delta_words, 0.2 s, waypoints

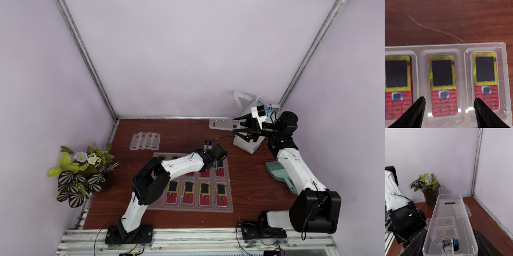R 197 515 456, -99 0 15, 15 2 99, 55. L 107 821 447, 12 87 48, 99 -8 -11, 62. Camera 903, 2 76 65, 100 -3 0

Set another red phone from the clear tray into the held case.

R right 0 tipaway 0 close 41 L left 2 down 15 away 4 tipaway 1 ccw 4 tipleft 1 close 1
